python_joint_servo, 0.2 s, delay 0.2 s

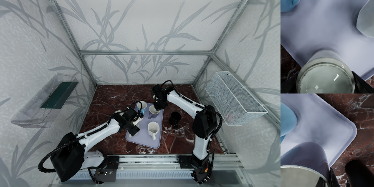R joints 33 114 99 -68 3 12, 352 -93 119, 12 2 -99, 34 -94 2, 6. L joints -39 79 47 -38 4 12, 217 108 74, 21 -27 -94, -79 -61 0, 83. Camera -49 60 799, 64 0 -77, 0 -100 0
right.servo_j([0.578, 1.987, 1.731, -1.190, 0.049, 0.214])
right.gripper.move(0.006)
left.servo_j([-0.683, 1.374, 0.819, -0.655, 0.074, 0.202])
left.gripper.move(0.083)

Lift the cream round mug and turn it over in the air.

right.servo_j([0.608, 1.927, 1.742, -1.225, -0.024, 0.154])
right.gripper.move(0.000)
left.servo_j([-0.677, 1.348, 0.928, -0.815, 0.075, 0.205])
left.gripper.move(0.042)
